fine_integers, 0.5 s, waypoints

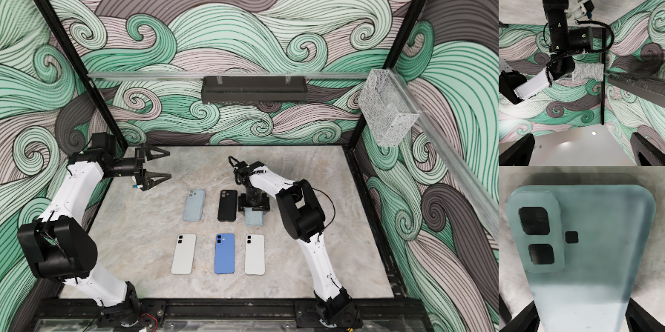R 355 -78 14, -6 -2 -100, 1 -100 2, 78. L 360 200 308, 25 -95 -20, 97 25 3, 93. Camera -133 -63 885, 65 0 -76, 0 -100 0
35537,-7821,1426,31172,149,-953,7750,35957,20002,30756,11597,14700,-9082,9268

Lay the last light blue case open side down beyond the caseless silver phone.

35460,-8273,3482,31093,131,-966,9300,36065,20101,30523,11494,14807,-9060,9300
